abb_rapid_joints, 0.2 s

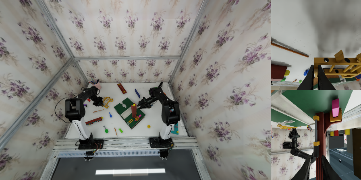R joints 9 106 82 -85 -61 71, 261 -113 184, -29 84 -46, -95 -32 1, 22. L joints 4 115 85 -63 17 -55, 362 281 54, -2 -28 -96, 86 -49 13, 7. Camera -128 -71 883, 65 -1 -76, -2 -100 0
T_ROB_R: MoveAbsJ [8.8,105.7,82.5,-85.5,-60.6,71.0], vmax, fine, tool0;
T_ROB_R: g_MoveTo 22.2;
T_ROB_L: MoveAbsJ [3.7,114.8,84.8,-62.5,16.5,-55.2], vmax, fine, tool0;
T_ROB_L: g_MoveTo 7.4;

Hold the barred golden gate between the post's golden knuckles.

T_ROB_R: MoveAbsJ [10.6,104.8,80.4,-81.3,-61.1,74.3], vmax, fine, tool0;
T_ROB_R: g_MoveTo 21.6;
T_ROB_L: g_MoveTo 0.0;
